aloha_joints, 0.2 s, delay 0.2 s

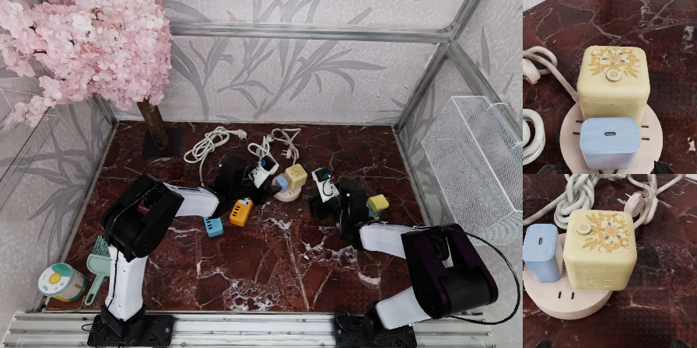R joints 14 89 29 28 -11 -12, 373 -182 87, 76 38 -53, 48 -87 7, 68. L joints -34 119 63 29 20 10, 410 -50 85, 49 -75 -44, -84 -55 0, 55. Camera -94 1 854, 57 -2 -82, 0 -100 2
[-0.602, 2.072, 1.093, 0.498, 0.344, 0.183, 0.59, 0.237, 1.553, 0.498, 0.493, -0.186, -0.202, 0.73]

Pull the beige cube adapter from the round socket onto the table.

[-0.602, 2.072, 1.093, 0.499, 0.344, 0.183, 0.60, 0.267, 1.644, 0.507, 0.712, -0.204, -0.104, 0.74]
